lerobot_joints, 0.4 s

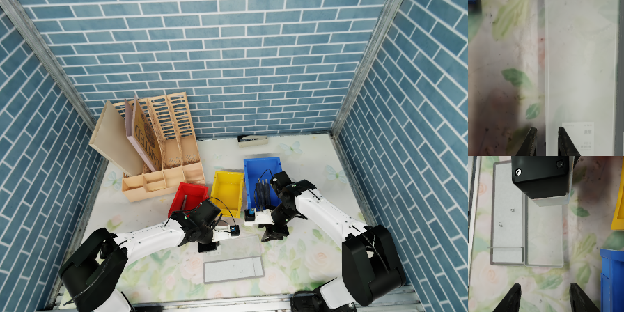R joints 19 89 60 -60 -31 -70, 219 -136 97, -16 49 -86, 99 4 -16, 45. L joints -46 100 55 -25 10 41, 227 24 25, 10 -36 -93, -100 -4 -9, 18. Camera -61 -36 888, 62 -2 -79, -6 -100 -2
{"right_j1.pos": 18.7, "right_j2.pos": 89.2, "right_j3.pos": 60.3, "right_j4.pos": -60.0, "right_j5.pos": -30.7, "right_j6.pos": -70.3, "right_grip.pos": 51, "left_j1.pos": -45.9, "left_j2.pos": 99.6, "left_j3.pos": 54.6, "left_j4.pos": -25.2, "left_j5.pos": 10.1, "left_j6.pos": 40.8, "left_grip.pos": 21}

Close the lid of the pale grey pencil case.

{"right_j1.pos": 18.7, "right_j2.pos": 89.2, "right_j3.pos": 60.3, "right_j4.pos": -60.0, "right_j5.pos": -30.7, "right_j6.pos": -70.3, "right_grip.pos": 52, "left_j1.pos": -48.6, "left_j2.pos": 95.0, "left_j3.pos": 51.6, "left_j4.pos": -21.3, "left_j5.pos": 3.1, "left_j6.pos": 39.2, "left_grip.pos": 0}
